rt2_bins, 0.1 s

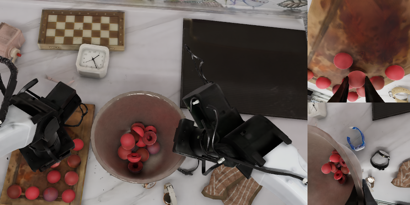R 232 -138 159, 30 26 -92, -18 -93 -32, 8. L 228 156 46, -6 3 -100, 58 -82 -5, 29. Camera -4 -7 863, 42 -9 -90, -4 -100 8

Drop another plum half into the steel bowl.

0 128 128 128 128 128 128 255 129 125 151 126 124 123 186
